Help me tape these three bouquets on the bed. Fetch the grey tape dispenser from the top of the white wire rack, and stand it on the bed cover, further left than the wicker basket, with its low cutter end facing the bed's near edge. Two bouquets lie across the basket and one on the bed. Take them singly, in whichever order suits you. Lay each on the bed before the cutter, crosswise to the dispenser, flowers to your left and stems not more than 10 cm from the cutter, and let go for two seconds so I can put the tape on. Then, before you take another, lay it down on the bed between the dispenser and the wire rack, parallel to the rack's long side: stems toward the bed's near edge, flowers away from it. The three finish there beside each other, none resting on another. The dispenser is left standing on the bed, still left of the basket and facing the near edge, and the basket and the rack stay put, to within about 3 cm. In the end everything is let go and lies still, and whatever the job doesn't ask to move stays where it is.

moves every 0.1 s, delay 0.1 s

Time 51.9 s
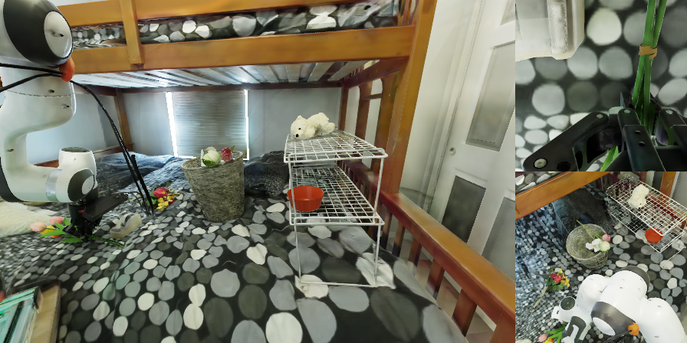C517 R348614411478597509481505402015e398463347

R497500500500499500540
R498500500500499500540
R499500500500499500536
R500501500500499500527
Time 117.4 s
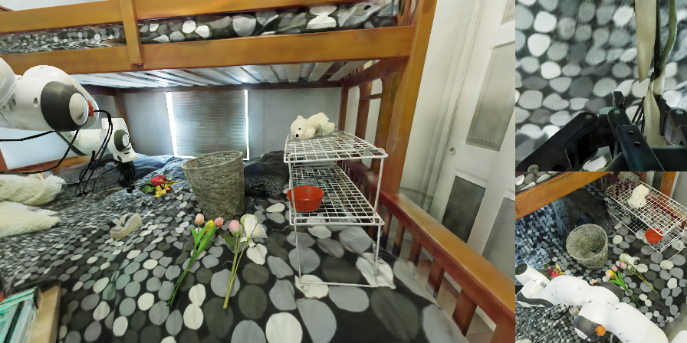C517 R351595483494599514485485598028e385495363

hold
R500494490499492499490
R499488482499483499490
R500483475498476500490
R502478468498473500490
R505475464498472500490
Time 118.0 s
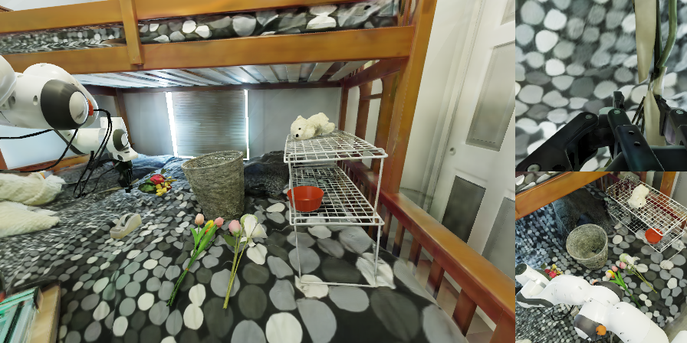C517 R350594481492599513471486595028e385493362

R506475461498471499490
R505478459498471499490
R504481458499471499490
R504485457499471499490
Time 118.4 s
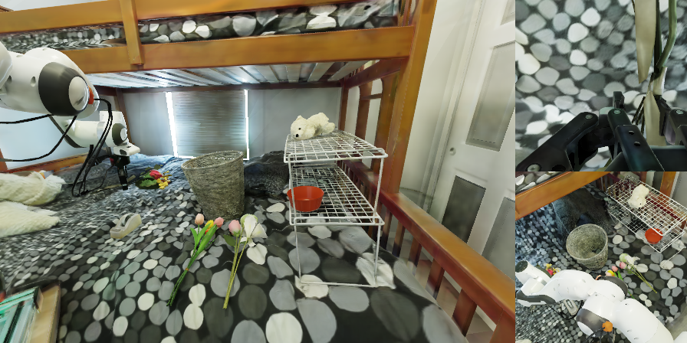C517 R350588475489599509447487584028e390485360

R505488457499471499490
R506490458499470499490
R506491460500470499490
R506492460500471499490
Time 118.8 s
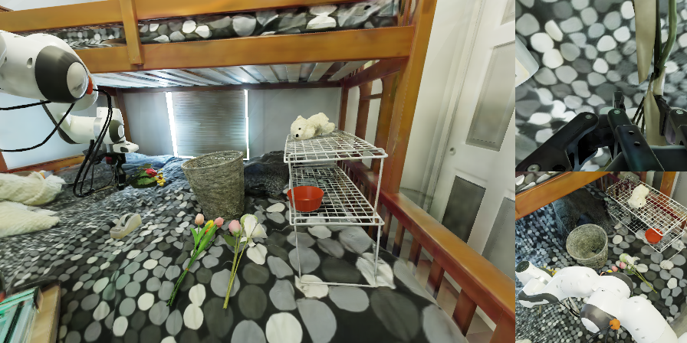C517 R349586467488599504425488566028e393478357

R506493461500471499490
R506494461500471499490
R506495461500471499490
R506495461500471498490
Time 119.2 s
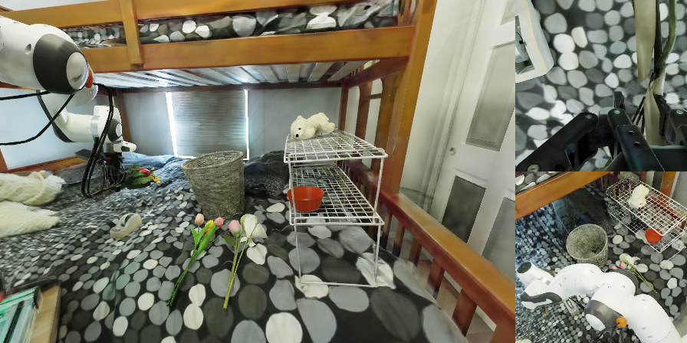C517 R349585459487599500410488542028e396474355

R506496461500471498490
R506496460500471498490
R507496460500470498490
R508496460500470498490
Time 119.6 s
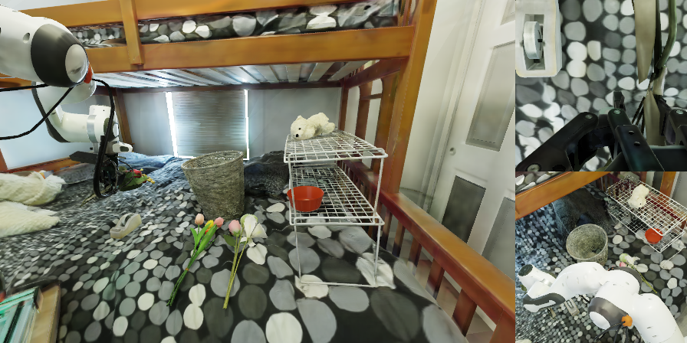C517 R349585452488599497402489516028e399470352

R508496460500471498490
R508496460500471498490
R508496460500471498490
R509496460500471498490
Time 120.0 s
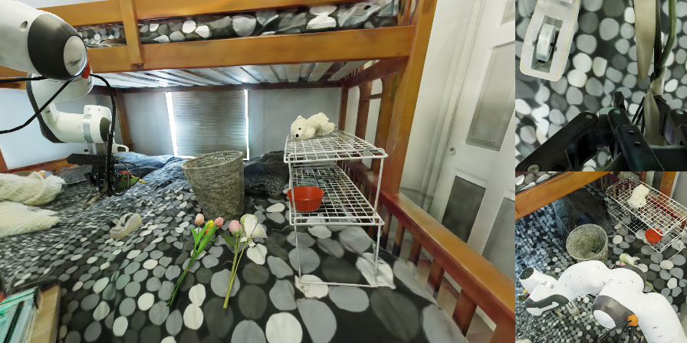C517 R349585444490599494401489488028e401467350

R509496460500471498490
R509497460501470498490
R509497460501470497490
R509497460501471497490
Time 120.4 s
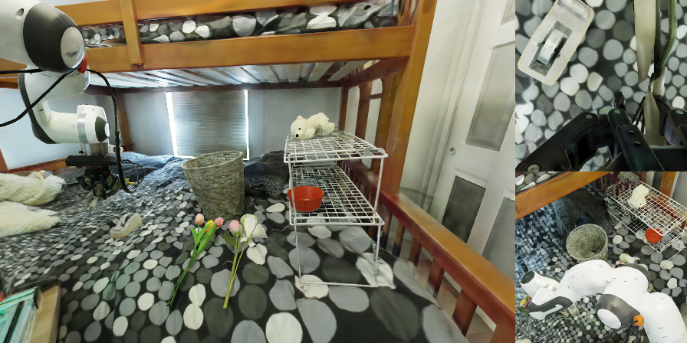C517 R349585437493599491409490460028e403464348

R509497461501471498490
R509497462501471498490
R510497462501471498490
R510499463502471498490
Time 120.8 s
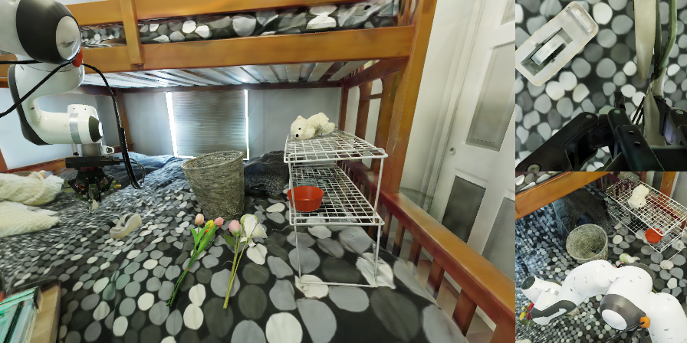C517 R349585429496599490423491436028e404461345

R509500463502471498490
R508502463502471499490
R508504463502471499490
R509507465503471499490
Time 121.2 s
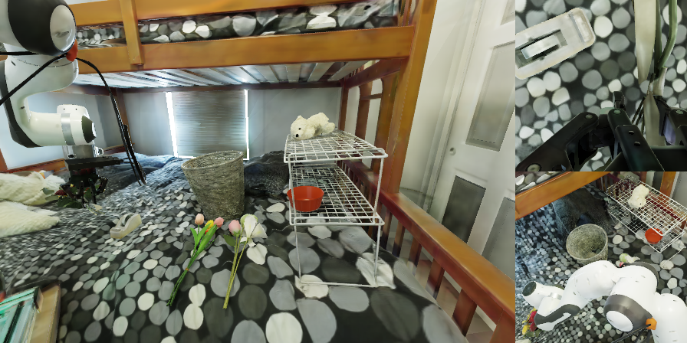C517 R349585421500599489444491418028e405458342

R509510466503471499490
R509521468503471499490
R509531470502471499490
R508540476502477500490
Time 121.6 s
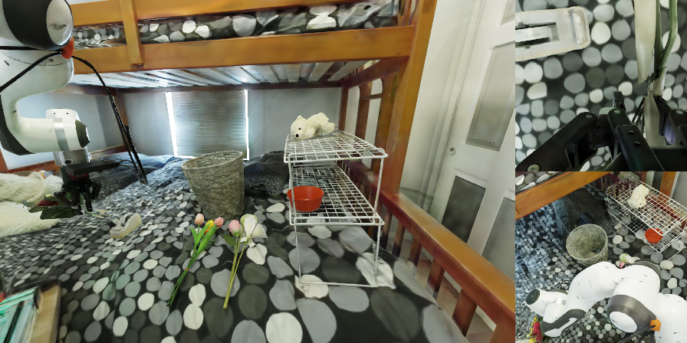C517 R350589415504600492469493405028e405457341

R506545482501483501490e497511512
R504545488500488501490e496515516
R502541491500491501490
R500533493500493501490
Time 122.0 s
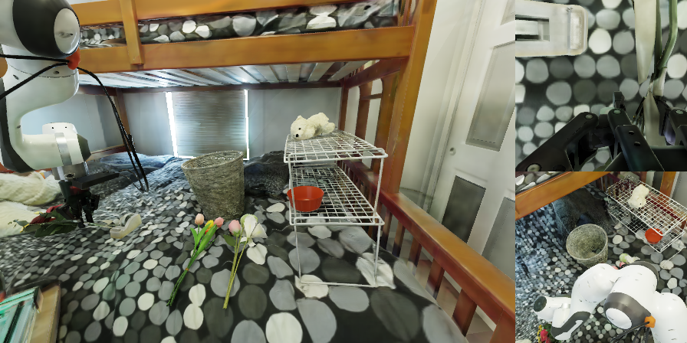C517 R351600411506600493485494401028e405460344

R499526496501496501490
R500521498501497501490
R500518499
R500516498
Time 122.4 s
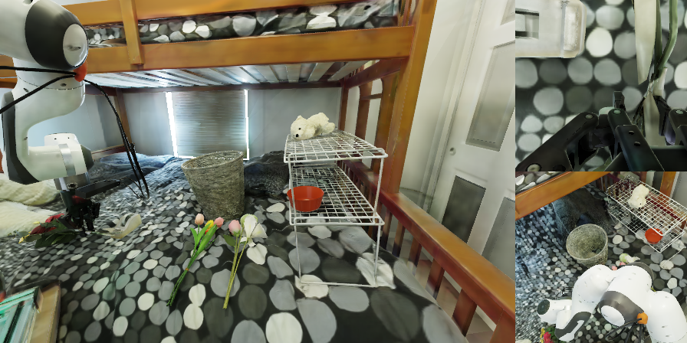C517 R351607410506600493489494401028e405464347

R500515498
R500515497
R501517496
R501516496
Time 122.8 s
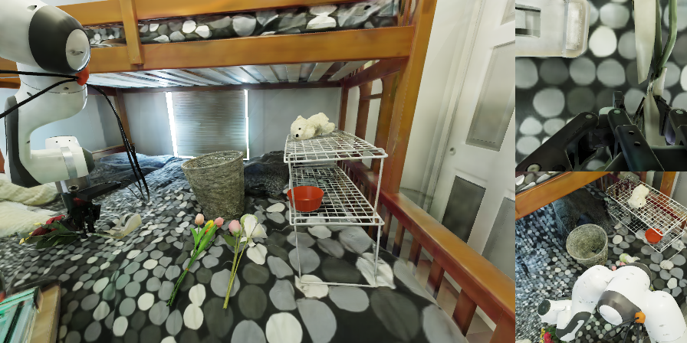C517 R351609410505600494490494401028e405465348

R501515495
R501514495
R501513495
R501513495
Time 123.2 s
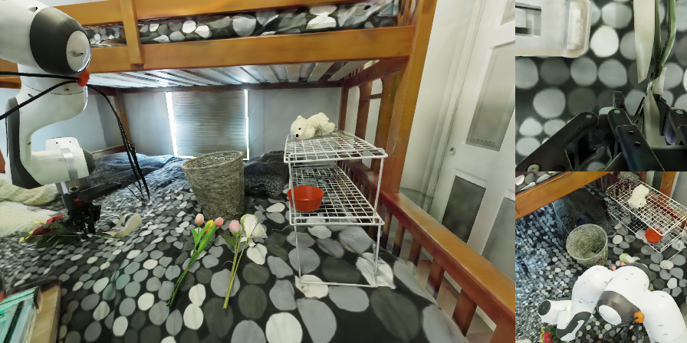C517 R351610411505600494491494401028e405465349

R501512495
R501510494
R500508494
R500507494
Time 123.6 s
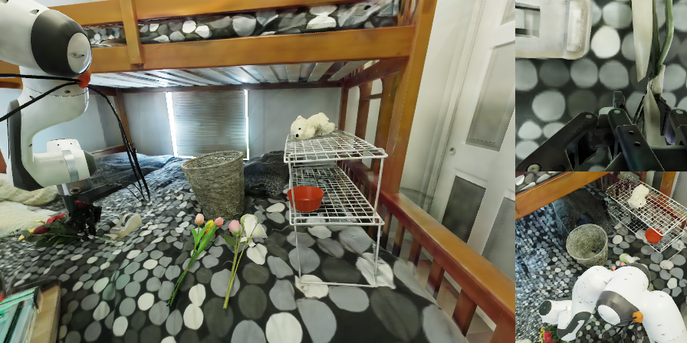C517 R351611411505600494491495401028e404466349

R500506494
R500505494
R500504494
R500504494
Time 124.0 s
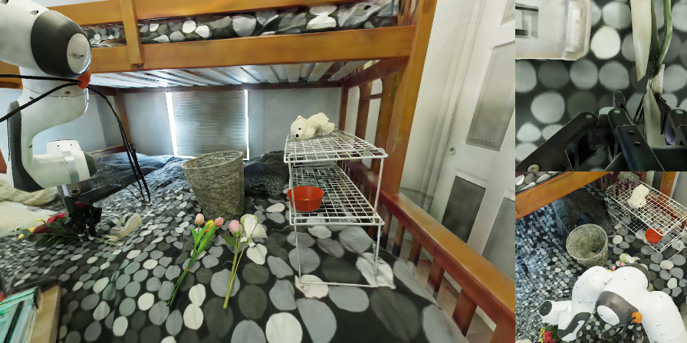C517 R351612411505600494490495401028e404466350

R500504495499500500540
R500503495499500500540
R500503495499500500540
R500501496500500500540
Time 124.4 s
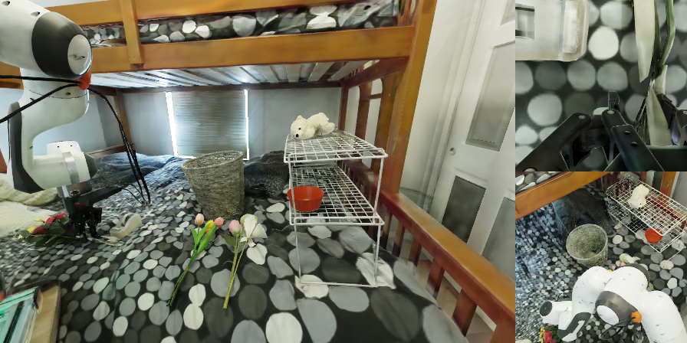C517 R351613410505600493490494401041e404467350

R501497499501500500540
R501495501501500500533
R501495501501500500524
R501495500501500500514
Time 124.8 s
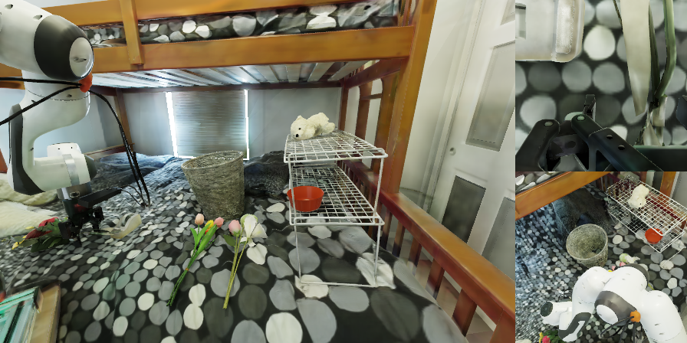C517 R351614409505600493490494401078e404468350

R502495500501500500505
R502495500
R503496499
R502497498
